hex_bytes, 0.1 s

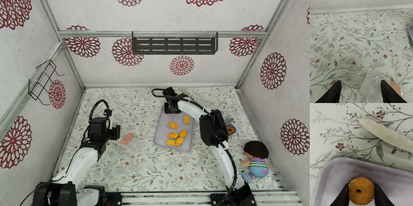R 112 859 668, 0 89 46, 100 0 1, 38. L -217 752 473, 11 59 80, 99 -1 -13, 62. Camera 877, 0 76 65, 100 0 0

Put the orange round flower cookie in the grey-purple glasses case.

81A7FC7D58037FE7F5A6A800800800800800800586
